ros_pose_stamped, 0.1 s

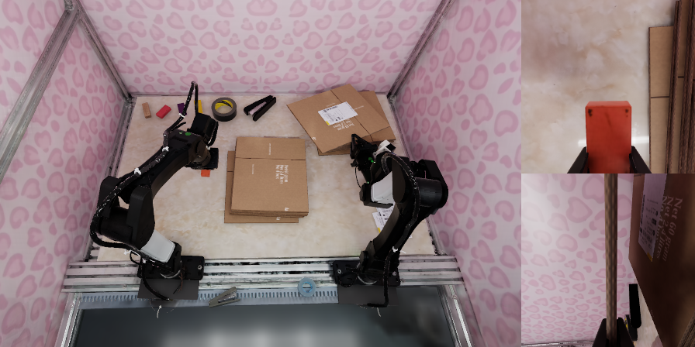R 444 -296 117, 97 24 -7, -7 0 -100, 6. L 325 219 110, 32 1 -95, 0 -100 -1, 29. Camera -158 34 941, 48 0 -88, 3 -100 1
right_pose: {position: {x: 0.4443, y: -0.2956, z: 0.1171}, orientation: {x: -0.570, y: 0.457, z: -0.417, w: 0.540}}
right_gripper: {position: 0.0060}
left_pose: {position: {x: 0.3250, y: 0.2195, z: 0.1096}, orientation: {x: -0.987, y: -0.001, z: -0.162, w: 0.003}}
left_gripper: {position: 0.0288}

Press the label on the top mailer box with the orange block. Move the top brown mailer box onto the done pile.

right_pose: {position: {x: 0.4720, y: -0.3320, z: 0.1205}, orientation: {x: -0.497, y: 0.524, z: -0.497, w: 0.481}}
right_gripper: {position: 0.0000}
left_pose: {position: {x: 0.3249, y: 0.2195, z: 0.1097}, orientation: {x: -0.987, y: -0.001, z: -0.162, w: 0.003}}
left_gripper: {position: 0.0124}
